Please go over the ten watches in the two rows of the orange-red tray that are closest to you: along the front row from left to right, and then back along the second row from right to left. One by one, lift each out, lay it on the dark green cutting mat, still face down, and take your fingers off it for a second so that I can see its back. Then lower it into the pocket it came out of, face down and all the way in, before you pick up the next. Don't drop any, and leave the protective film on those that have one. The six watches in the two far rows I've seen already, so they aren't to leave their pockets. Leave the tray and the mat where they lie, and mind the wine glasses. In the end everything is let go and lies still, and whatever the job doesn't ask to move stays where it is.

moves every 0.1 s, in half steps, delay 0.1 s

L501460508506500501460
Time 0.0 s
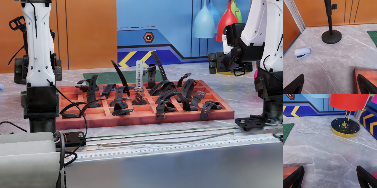C517 R573591635501543590600495501097 L418590607465535587594511534096

L500420514514498502460
L515406497509492497469
L528404479503486492489
L543436453490482486494
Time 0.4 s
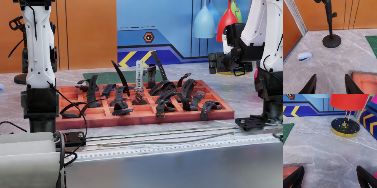C517 R573591635501543590600495501097 L419581607464532588593509535049

L540470436479476482500
L535494429471472481500
L532500424469468480500
L530498420471466481500
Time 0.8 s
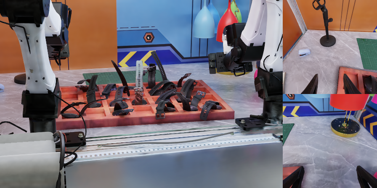C517 R573591635501543590600495501097 L429573600463539584592504539047

L529494418471464481500
L527496413471462483500
L525496413470462485500
L526502409468460486500
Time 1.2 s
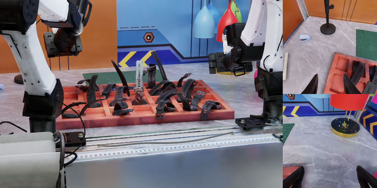C517 R573591635501543590600495501097 L438572591460554574588500547047

L524506407466458488500
L524508407466458488500
L521504404470458489500
L519500404471456489500
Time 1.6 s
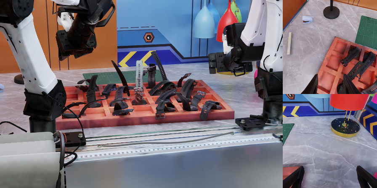C517 R573591635501543590600495501097 L448573581458569559582501558047

L521496404471456489500
L524500407470456487500
L527504405468458484500
L529510406466458484500
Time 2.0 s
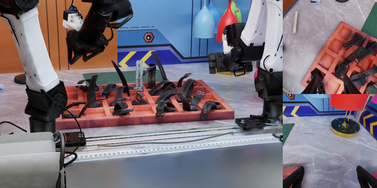C517 R573591635501543590600495501097 L455574570456579543572502570047

L531516406464458484500
L525524413466460486500
L516526422467464490500
L508524432473468493500
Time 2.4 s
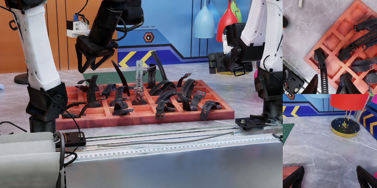C517 R573591635501543590600495501097 L462578560460588523560506580047

L501522445476476498500
L496522455480482500500
L489522459483488505500
L486520463485490505500
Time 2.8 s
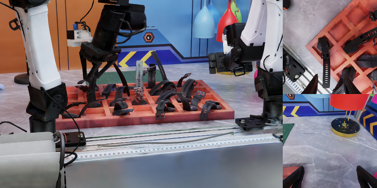C517 R573591635501543590600495501097 L464583554463592512551509585047

L487514471489492506500
L486512477491494506500
L483514481491496506500
L483516481492498509500
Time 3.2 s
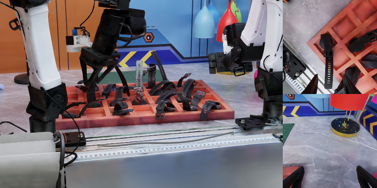C517 R573591635501543590600495501097 L465586552464593508549511587047

L483514483492498509500
L482506485492498509500
L482502485492498509500
L482498485492498509500
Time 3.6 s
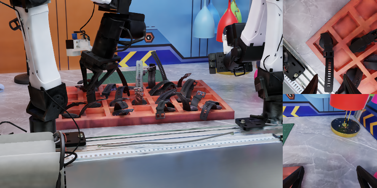C517 R573591635501543590600495501097 L465588552465593508549511587046

L480498484492498509500
L481498482492498511500
L481498482492500511500
L481498482492500509500
L482496487495498507500
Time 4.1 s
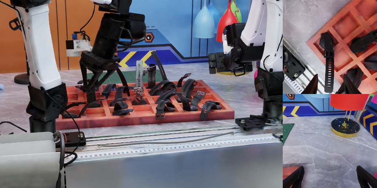C517 R573591635501543590600495501097 L464588551464593506548513587046

L488496490497498506500
L493496495
L496498499
hold
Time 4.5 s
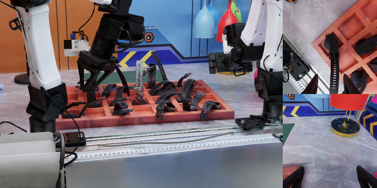C517 R573591635501543590600495501097 L462588549461592504547516587046

hold
hold
L503522505
L505540507502502500500
L506540509
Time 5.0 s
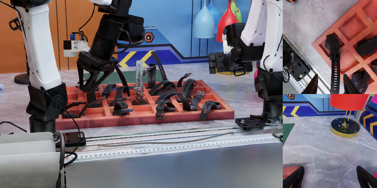C517 R573591635501543590600495501097 L462589549460592503547517587046

L511540516
L513538519505502495500
L511538518505504497500
L511528516505504497500
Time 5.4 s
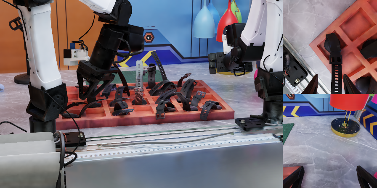C517 R573591635501543590600495501097 L461595549460591502547518586046

L509524516505504497500
L507520516505504497500
L504522513
L504520513
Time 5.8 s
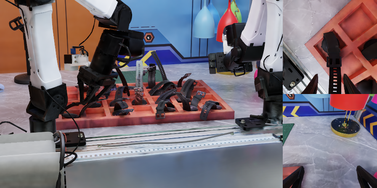C517 R573591635501543590600495501097 L462599549460592503547517587046

L504520513
L502520513
L502516513
L502512513
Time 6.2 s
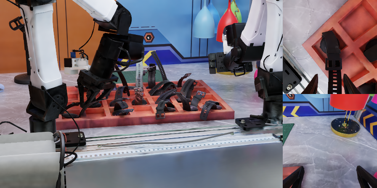C517 R573591635501543590600495501097 L462601549461592503547517587046

L503508515
L502506513
L502506513
L500504512
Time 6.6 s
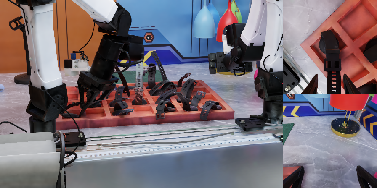C517 R573591635501543590600495501097 L462602549461592504547516586046

L500504510
L501502506
hold
hold
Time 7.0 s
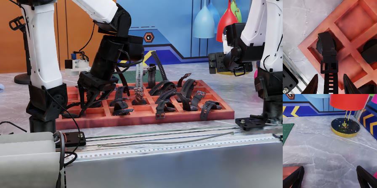C517 R573591635501543590600495501097 L462602551461592505548516586046

hold
hold
L500500498500500500468
L500500498500500500468
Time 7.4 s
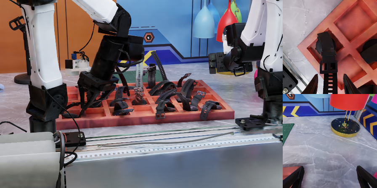C517 R573591635501543590600495502097 L462602551461592505549516586039

L500500500500500500484
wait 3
L505460505505500497506
L512420512508500491500
L512388526507514493500
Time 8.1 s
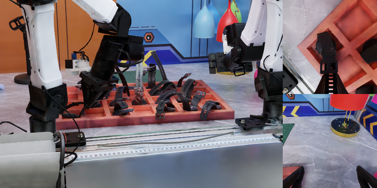C517 R573591635501543590600495502097 L462601551461592505549515586019

L505376540507528495500
L492398545501540504500
L485420550496550510500
L487438563496556511500
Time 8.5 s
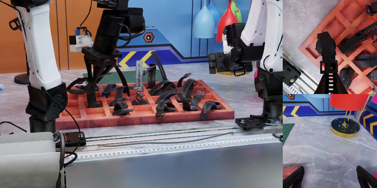C517 R573591635501543590600495502097 L466585559467593514559509580019

L495448574496560510500
L500458583498562510500
L504460590501564506500
L509460597504564503500
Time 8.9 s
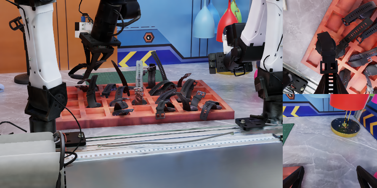C517 R573591635501543590600495502097 L465579569467593519577515562019

L512460604506564501500
L516462606508566499500
L518466607509566497500
L522468607509566495500
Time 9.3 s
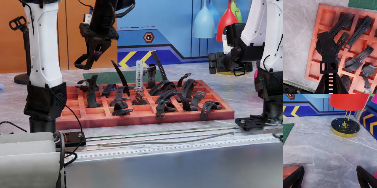C517 R573591635501543590600495502097 L465576581471592525591518538019

L525470610507566495500
L529474613509566494500
L531476613510566492500
L531480613512566492500
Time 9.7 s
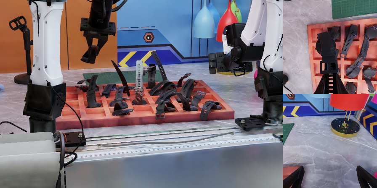C517 R573591635501543590600495502097 L466575595479593530598519511019

L531480615512566490500
L533482615512568490500
L533484615514568490500
L533488613514566490500
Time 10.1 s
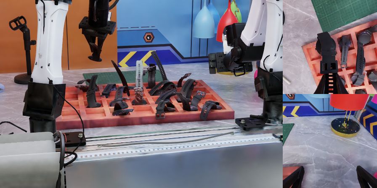C517 R573591635501543590600495502097 L467576608489594532597518482019

L533492613514566490500
L531496613514564490500
L529500611514564488500
L529510603514560488500
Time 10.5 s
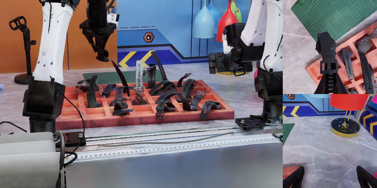C517 R573591635501543590600495502097 L469580621499595532588516455019

L530516597514558488500
L529528588514550488500
L530534584516544489500
L528538572516536489500
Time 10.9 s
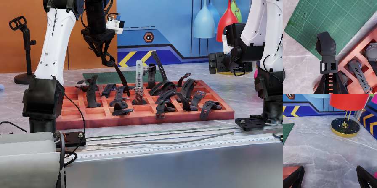C517 R573591635501543590600495502097 L470588632508595530575514436019

L525532563516528489500
L525518557517522487500
L522508547517516487500
L521502540517512487500
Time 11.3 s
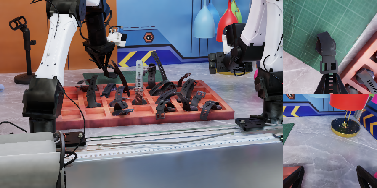C517 R573591635501543590600495502097 L471598635511596527567512427019

L520500534514508488500
L519506528510506488500
L519510522508506489500
L517514521508504489500
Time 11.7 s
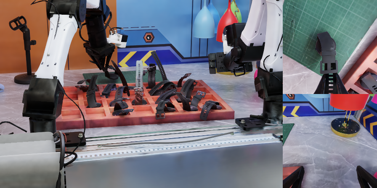C517 R573591635501543590600495502097 L471600637512595528565514425019

L517514521508504489500
L518514524510504488500
L518510525510504488500
L518504525510504488500
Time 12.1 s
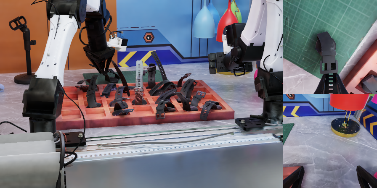C517 R573591635501543590600495502097 L471603636512595527565513425019

L518496525510504488500
L518496524510504488500
L518496524510504488500
L515498519508502489500
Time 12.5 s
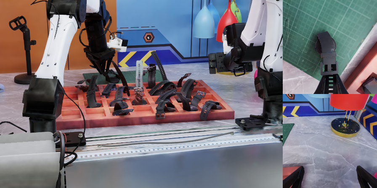C517 R573591635501543590600495502097 L472603637514595529565513425019

L510498514505502493500
L505498509
L501498504
hold
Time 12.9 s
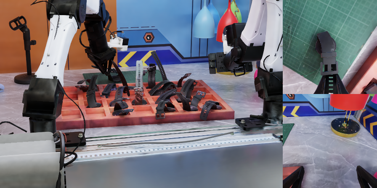C517 R573591635501543590600495502097 L473603639518593531565513425019

L500494502
L500494502
L500494502
L500494502
L500494502
L500494502
L500494502
hold
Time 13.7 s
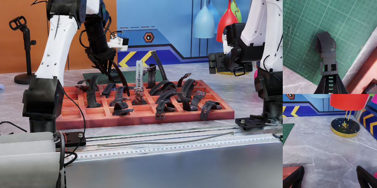C517 R573591635501543590600495502097 L473603639518593531565513425019

hold
hold
hold
hold
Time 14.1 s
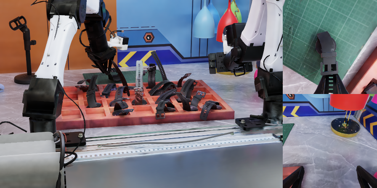C517 R573591635501543590600495502097 L473603639518593531565513425019

hold
hold
hold
L500500500500500502527
L500500500500500502527
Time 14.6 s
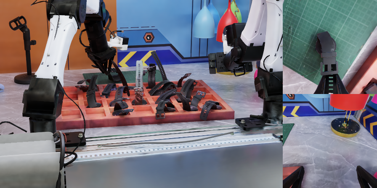C517 R573591635501543590600495502097 L473603639518593531565513425025

L500502500500500502516
L499506496
L499506496
L501506496
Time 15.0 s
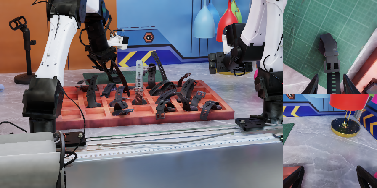C517 R573591635501543590600495502097 L473602640518593532565513425046

L502472502506500499515
L503438509513500498515
L502406500515500497522
L501376492517500497515
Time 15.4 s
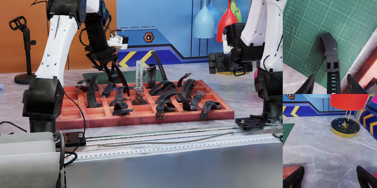C517 R573591635501543590600495502097 L473602640518593532565513425064

L499362484515500497508
L500362480515500497500
L500416488511500498500
L499474492502500498500
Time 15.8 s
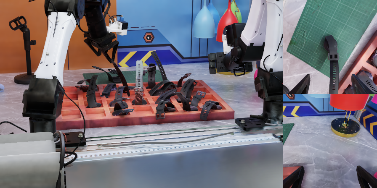C517 R573591635501543590600495502097 L473588639518591536565517426075

L501526496496500499500
L502554498494500501500
L502554500494500501500
L502562502494500501486
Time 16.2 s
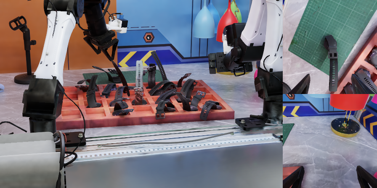C517 R573591635501543590600495502097 L473589638518592535565516425075

L503554505496500499486
L503548505498500500492
L503538505
L503534505500500500485
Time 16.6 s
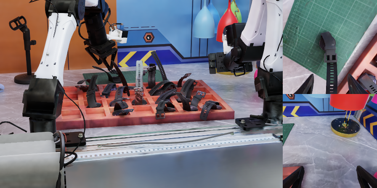C517 R573591635501543590600495502097 L473597638518593532565514425061

L503530507500500500485
L503528507500500500492
L503530505
L504522503
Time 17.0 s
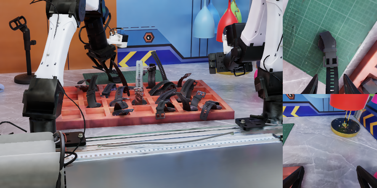C517 R573591635501543590600495502097 L473601639517593532565513425047

L504522503
L504524503
L504526503
L504524501
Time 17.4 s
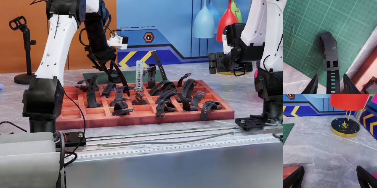C517 R573591635501543590600495502097 L473602639517593532565514425047

L502518498
L502514498
L502512498
L502510498
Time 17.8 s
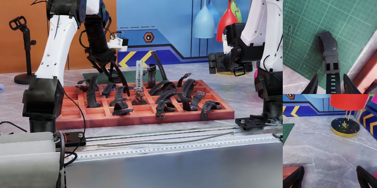C517 R573591635501543590600495502097 L473604640517593532565514425047

L502510498
L502508498
L502504498
hold
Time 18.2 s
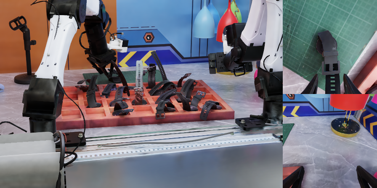C517 R573591635501543590600495502097 L473605639517593532565514425047

hold
hold
hold
hold
L502498500500500498468
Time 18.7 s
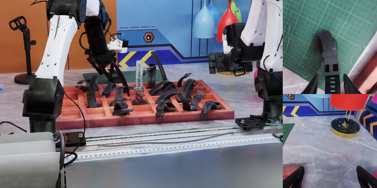C517 R573591635501543590600495502097 L473605639517593532565514425047

L502498500500500498468
L502498500500500498484
hold
hold
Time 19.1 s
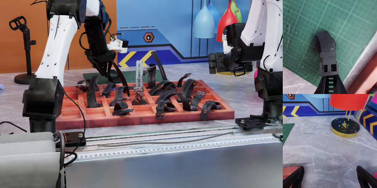C517 R573591635501543590600495502097 L473605639517593532565514425019

hold
L507456507509502497506
L512414514515502497500
L514376500515500497500
L512338488515496497500
L511356486515496497500
L505366462511490498500
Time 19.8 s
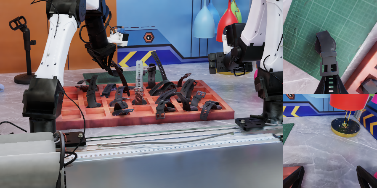C517 R573591635501543590600495502097 L473596639518593534565515425019

L498386441502484498500
L489398421496476499500
L487400410496470501500
L486410408498462502500
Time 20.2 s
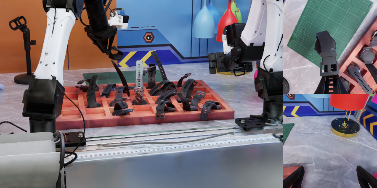C517 R573591635501543590600495502097 L474582632517592535569514429019

L485420410500458500500
L485438410502450500500
L483452412502446500500
L481464413504440501500
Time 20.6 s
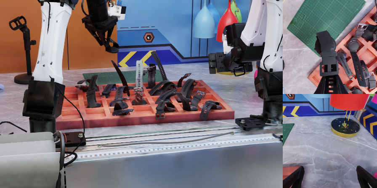C517 R573591635501543590600495502097 L474573618510593535581513442019

L480470419506438501500
L477476421508436501500
L478478427510434502500
L478480427510434502500
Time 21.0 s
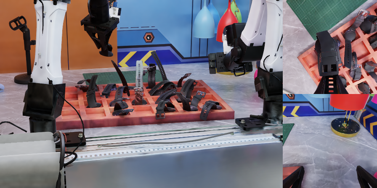C517 R573591635501543590600495502097 L473573604500594533592512464019

L476482427510434502500
L473486422510434502500
L470488418508432503500
L470492416508432503500
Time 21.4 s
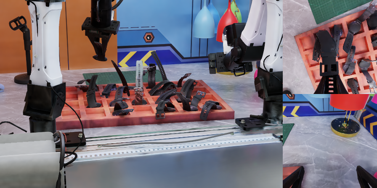C517 R573591635501543590600495502097 L472574592491594533599513490019

L470494416507432505500
L469498413507432505500
L467498413507432507500
L464500415507434507500
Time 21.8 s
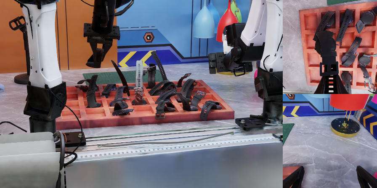C517 R573591635501543590600495502097 L470576580482594528597513518019

L464502415506434509500
L462508414506436509500
L462514414506436509500
L462520418506438509500
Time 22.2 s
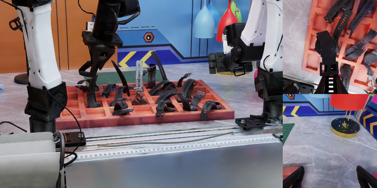C517 R573591635501543590600495502097 L469580567474594522589514544019

L465526423508440510500
L467532433509446508500
L469532446509452508500
L472526461509460506500
